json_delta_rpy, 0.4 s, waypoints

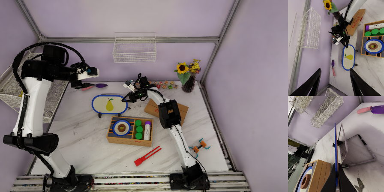R 478 63 100, -18 94 -30, 78 -5 -62, 5. L 385 177 398, 51 -54 -67, -81 -5 -58, 64. Camera -125 -61 881, 63 -2 -77, -2 -100 0

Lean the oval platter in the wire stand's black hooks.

{"right": {"position": {"x": 0.3, "y": 0.3, "z": -0.7}, "rotation": {"roll": 0.2, "pitch": 0.0, "yaw": -0.3}, "grip": 0.30}, "left": {"position": {"x": -0.1, "y": 0.0, "z": 0.0}, "rotation": {"roll": 0.0, "pitch": 0.1, "yaw": 0.0}, "grip": 0.71}}
